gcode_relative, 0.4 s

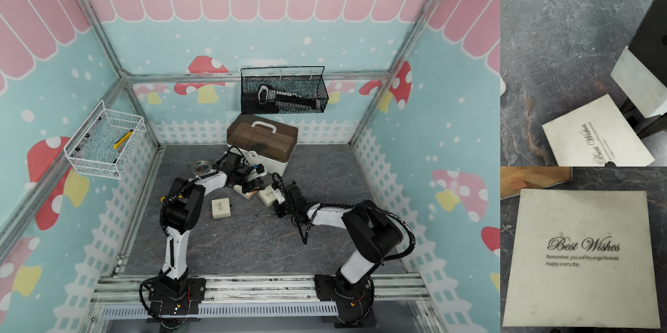R 339 -88 27, 56 36 -74, 53 -84 0, 22. L 399 -19 90, 4 -86 -51, -100 -6 2, 26. Camera -124 46 887, 62 -1 -78, -1 -100 1

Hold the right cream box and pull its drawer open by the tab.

T1 G91 G1 X0.1 Y-0.2 Z-0.2 A-0.1 B0.0 C0.0 S12.4
T2 G91 G1 X-0.4 Y0.0 Z-0.9 A0.0 B0.1 C-0.1 S26.6
